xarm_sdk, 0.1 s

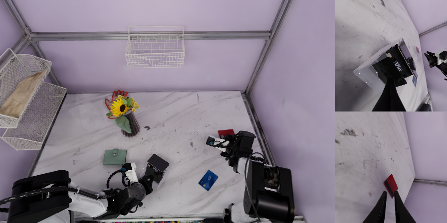R 365 -335 72, 81 14 -58, 59 -31 75, 14. L 191 6 47, 72 -46 -52, 10 -68 73, 0. Camera -115 -65 882, 63 -1 -78, -2 -100 0
right.set_servo_cartesian([364.7, -335.4, 72.3, 127.6, -19.2, 85.7])
right.set_gripper_position(122)
left.set_servo_cartesian([190.7, 6.3, 47.1, 125.6, -26.3, 39.9])
left.set_gripper_position(0)

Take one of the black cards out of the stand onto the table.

right.set_servo_cartesian([358.8, -322.7, 81.0, 133.0, -25.1, 67.6])
right.set_gripper_position(127)
left.set_servo_cartesian([186.1, 9.2, 42.9, 127.3, -26.8, 38.6])
